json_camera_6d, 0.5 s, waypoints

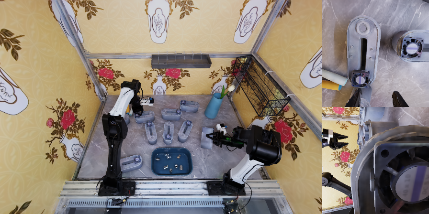R 309 195 877, -89 -11 44, 26 67 70, 24. L -145 32 934, 15 60 79, 26 74 -62, 41. Camera 886, -1 -64 -76
{"right": {"position": [0.309, 0.195, 0.877], "rotation": [0.374, -0.735, 0.565, 0.259, 0.668, 0.698], "gripper": 0.024}, "left": {"position": [-0.145, 0.032, 0.934], "rotation": [0.953, -0.298, 0.049, 0.263, 0.742, -0.617], "gripper": 0.041}}

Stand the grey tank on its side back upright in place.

{"right": {"position": [0.311, 0.145, 0.833], "rotation": [-0.115, -0.906, 0.407, 0.733, 0.199, 0.650], "gripper": 0.000}, "left": {"position": [-0.120, 0.050, 0.979], "rotation": [0.975, -0.217, -0.043, 0.137, 0.747, -0.650], "gripper": 0.041}}
